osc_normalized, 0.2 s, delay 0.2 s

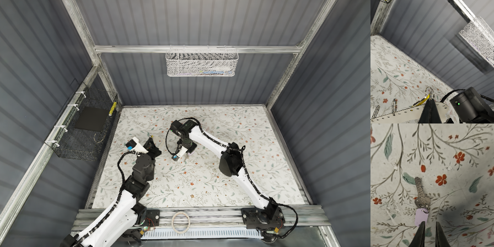R 341 63 46, 2 1 -100, 64 77 2, 13. L 300 242 245, 100 6 -8, 9 -77 63, 2. Camera -104 78 900, 61 -1 -79, -2 -100 0

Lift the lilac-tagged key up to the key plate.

[-0.003, -0.002, -0.006, -0.001, 0.003, -0.004, 0.71, 0.000, 0.000, 0.000, 0.000, 0.000, 0.000, 1.00]
